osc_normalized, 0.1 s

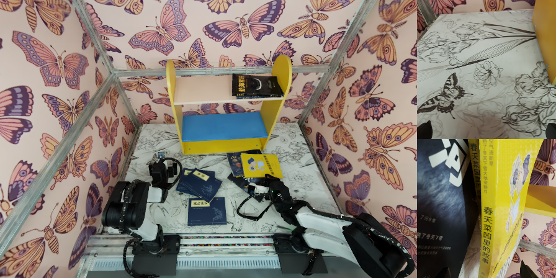R 272 -221 66, 87 1 -49, 49 -2 87, 55. L 374 318 79, 90 16 -40, 13 -99 -11, 94. Camera -126 66 883, 64 1 -77, -1 -100 -2

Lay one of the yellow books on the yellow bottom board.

[0.008, 0.001, -0.020, 0.000, 0.000, 0.000, -0.19, 0.000, 0.000, 0.000, 0.000, 0.000, 0.000, -1.00]
